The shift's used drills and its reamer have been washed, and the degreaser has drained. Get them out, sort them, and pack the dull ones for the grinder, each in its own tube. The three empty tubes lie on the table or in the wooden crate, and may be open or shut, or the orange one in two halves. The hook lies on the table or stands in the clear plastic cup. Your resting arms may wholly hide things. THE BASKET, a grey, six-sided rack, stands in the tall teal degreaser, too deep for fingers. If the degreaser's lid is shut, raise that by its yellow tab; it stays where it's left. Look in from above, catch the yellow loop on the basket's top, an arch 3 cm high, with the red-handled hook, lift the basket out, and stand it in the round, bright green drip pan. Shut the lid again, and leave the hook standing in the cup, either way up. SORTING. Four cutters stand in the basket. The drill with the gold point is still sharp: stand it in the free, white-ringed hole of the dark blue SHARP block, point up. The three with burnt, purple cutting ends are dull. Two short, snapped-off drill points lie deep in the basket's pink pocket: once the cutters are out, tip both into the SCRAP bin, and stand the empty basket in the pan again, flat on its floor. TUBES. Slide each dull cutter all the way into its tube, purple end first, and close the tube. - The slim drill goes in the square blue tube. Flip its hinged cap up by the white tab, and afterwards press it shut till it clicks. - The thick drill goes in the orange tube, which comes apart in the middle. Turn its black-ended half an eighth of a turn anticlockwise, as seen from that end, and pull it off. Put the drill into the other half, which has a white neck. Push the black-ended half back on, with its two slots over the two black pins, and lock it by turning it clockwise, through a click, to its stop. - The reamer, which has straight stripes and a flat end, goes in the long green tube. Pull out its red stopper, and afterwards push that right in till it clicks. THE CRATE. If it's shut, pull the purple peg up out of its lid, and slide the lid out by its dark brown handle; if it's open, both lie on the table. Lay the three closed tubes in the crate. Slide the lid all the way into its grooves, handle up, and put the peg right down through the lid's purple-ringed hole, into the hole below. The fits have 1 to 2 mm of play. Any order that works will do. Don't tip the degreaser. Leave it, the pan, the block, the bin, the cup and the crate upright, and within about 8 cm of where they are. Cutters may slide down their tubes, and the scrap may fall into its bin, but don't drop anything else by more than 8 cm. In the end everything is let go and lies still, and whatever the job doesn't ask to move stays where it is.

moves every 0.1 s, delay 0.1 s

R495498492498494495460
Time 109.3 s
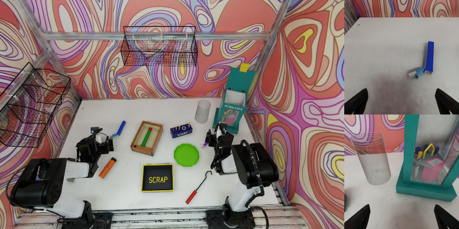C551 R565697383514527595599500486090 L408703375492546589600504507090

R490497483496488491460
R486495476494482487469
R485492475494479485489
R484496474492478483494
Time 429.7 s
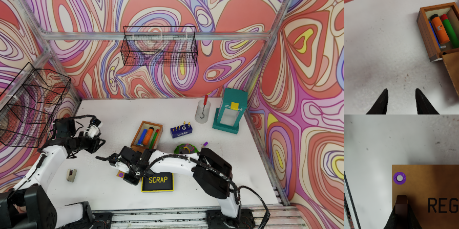C551 R452702322455589508529506595014 L416685362533574558587500450035

R496497505501499497490
R495499508499499492490
R496501508500500492490
R501508508501501492490
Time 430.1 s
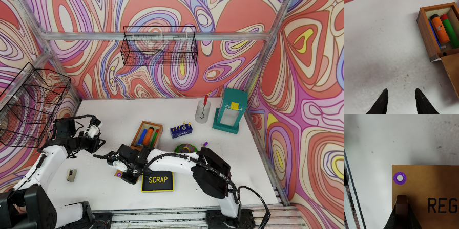C551 R448698322455589504527509596014 L416685362533574558587500450035

R511514510503501493490
R510513514504501494490
R507511518505502496490
R508511520505502496490
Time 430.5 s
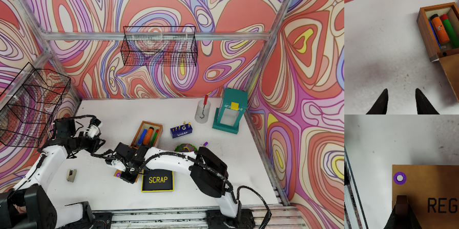C551 R450699323457590503527510596014 L416685362533574558587500450035

R507511519505502496490
R507511518505501496490
R506511518506501496490
R506511517506501496490
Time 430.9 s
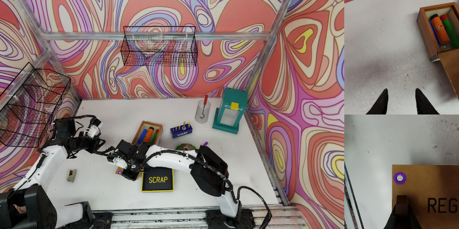C551 R451699325457590504527509596014 L416685362533574558587500450035

R505511515505501496490
R505511514505502496490
R505511514505502496490
R504512514505502496490
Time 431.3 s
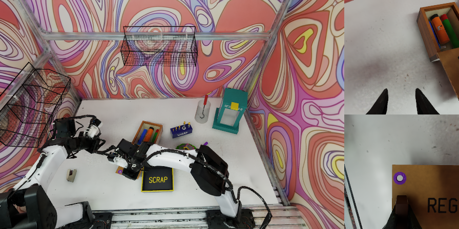C551 R451699326457590503526509596014 L416685362533574558587500450035

R504512514505503496490
R504511514505503496490
R504509513505503497490
R504508512505503497490
R504508512505503497490
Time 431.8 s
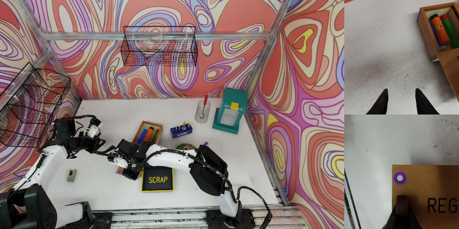C551 R451700326458591503526509596014 L416685362533574558587500450035

R503508512504503498490
R503507512504503498490
R503506511504503498490
R503507512504503498490
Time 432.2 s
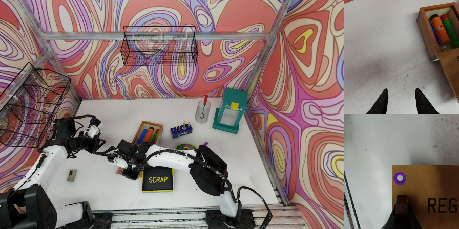C551 R451700326458591504525508596014 L416685362533574558587500450035

R503506512504503498490
R503506512503503498490
R503506512504503498490
R503506512504503498490
R503506512504503498490
R503506512503503498490
R502506506503503500490
R501505500503503502490
R501505495503503504490
R500502490501503506490
R503500489498503505490
R506499489496502504490
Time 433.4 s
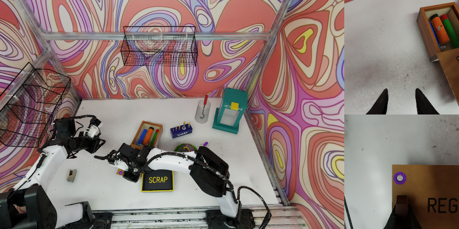C551 R451702325456589509526503597014 L416685362533574558587500450035

R509498488495502503490
R512498487495502502490
R514498487494502501490
R513499487493502499490
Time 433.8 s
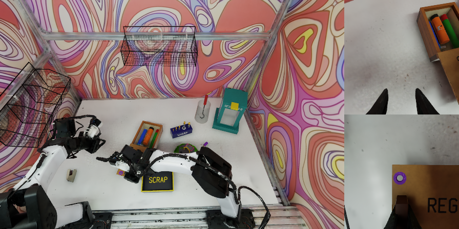C551 R451703325453587511525502597013 L416685362533574558587500450035

R512499487493502499490
R510500489492502495490
R508501491490503491490
R507501492490503490490
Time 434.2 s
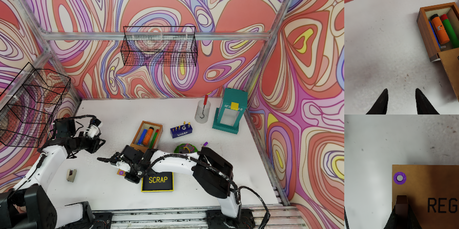C551 R452703325455589510526503597013 L416685362533574558587500450035

R506501492492502493490
R507502492493501495490
R507503491494501497490
R507503492494501497490
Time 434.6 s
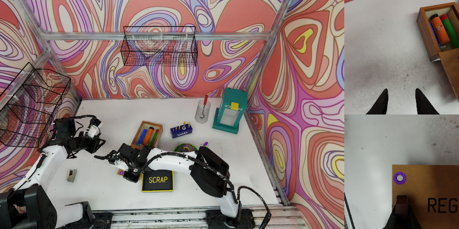C551 R451702325458590508527504596013 L416685362533574558587500450035

R508503492494501497490
R508504492495501497490
R506503493495501497490
R506503493495501497490
R506503493496501497490
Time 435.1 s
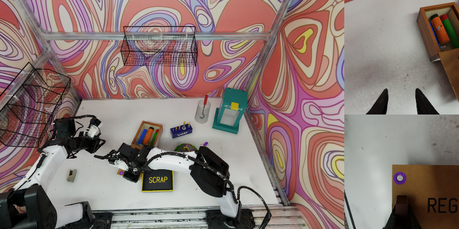C551 R452701325458591507527505596013 L416685362533574558587500450035

R506504493496501498490
R506505494497501498490
R506505494497501498490
R505505494497501498490
R506505494497501498490
R506505494497501498490
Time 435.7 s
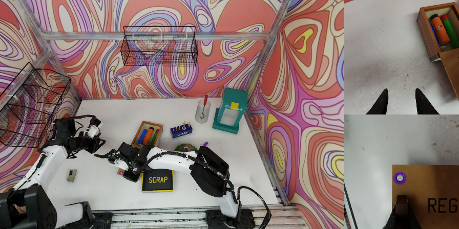C551 R451701325458590507528506596013 L416685362533574558587500450035

R506505494498500497490
R506505495497500497490
R503502497
R503502497
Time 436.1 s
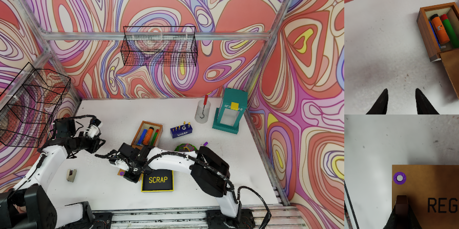C551 R452702324459591506528507596013 L416685362533574558587500450035

R503502497
R504503503500500498490
R504503508
R504503513501500498490
R504503516502501498490
R504504519503501498490
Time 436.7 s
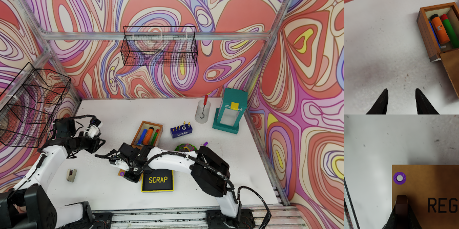C551 R453702324459591504527508596013 L416685362533574558587500450035

R504505519504501498490
R504506522505501498490
R505507525506501498490
R505507528507501498490
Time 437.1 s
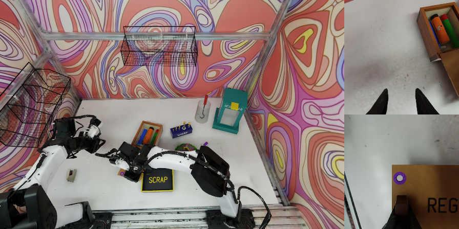C551 R453701324459591504527508596013 L416685362533574558587500450035

R505508530508501498490
R505508529508502498490
R504508527508502498490
R503508526507502498490
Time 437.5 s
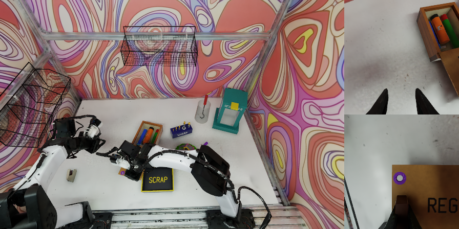C551 R453701325459591503526508596013 L416685362533574558587500450035

R503508525507502498490
R503508525507503498490
R503508524507503498490
R502507521506502498490
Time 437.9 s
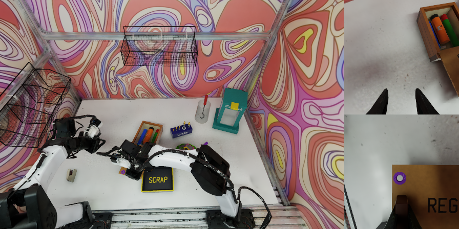C551 R454702327459591505526507596013 L416685362533574558587500450035

R501506518506502498490
R501505516505502498490
R501504513504502499490
R501501508503501499490
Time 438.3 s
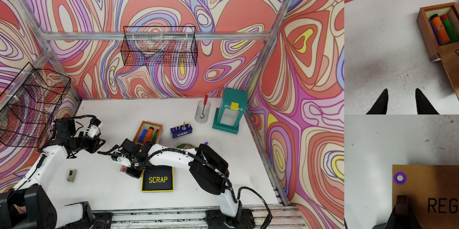C551 R454703331460591508527503596013 L416685362533574558587500450035

R500500504
R500499502
R500499502
R500498501
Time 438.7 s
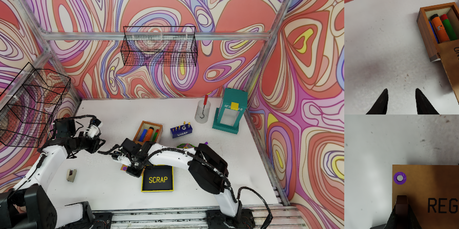C551 R454704331461591509528502596013 L416685362533574558587500450035

R500498501
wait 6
R501499506502500500514
R503500513503500500507
R504499520503500500505
R499497524505498502500
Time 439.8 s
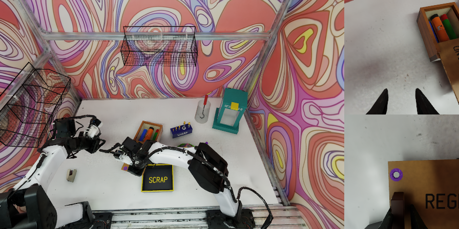C551 R457704334464593508531504595021 L416685362533574558587500450035

R497497529505496503500
R500497538506497503500
R502497547508498504500
R504497554509499504500
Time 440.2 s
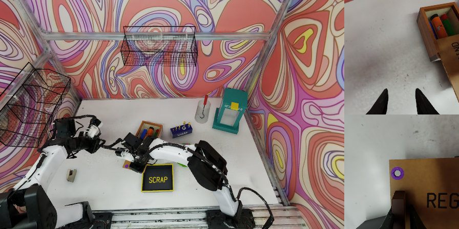C551 R459704338464593505530507595021 L416685362533574558587500450035

R503497550510498503500
R499497543509495503500
R496497537509494504500
R494497536509493504500
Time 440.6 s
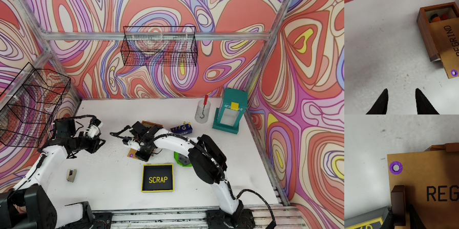C551 R464704350466594506534506594020 L416685362533574558587500450035

R492497531509494505500
R490498527509493505500
R488498522508493505500
R486497521509493505500
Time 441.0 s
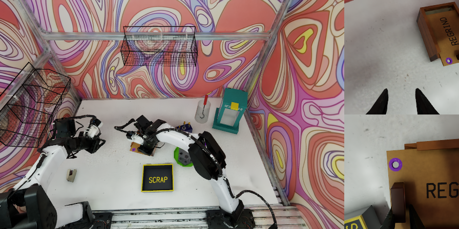C551 R466704357466594507534505594020 L416685362533574558587500450035

R485497518508493505500
R485498518508494506500
R484497518508493506500
R485497519509494506500
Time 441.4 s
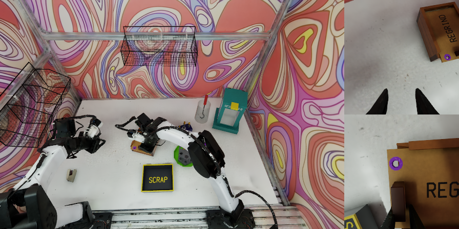C551 R467704359467594506533505594020 L416685362533574558587500450035

R485497521509494506500
R485497519509494506500
R483497517509494506500
R483498514509494506500
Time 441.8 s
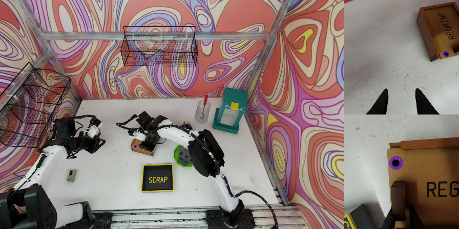C551 R468704361467594506534505594020 L416685362533574558587500450035

R482498513509494506500
R482497513509494506500
R482497513509494506500
R482497513509495506500
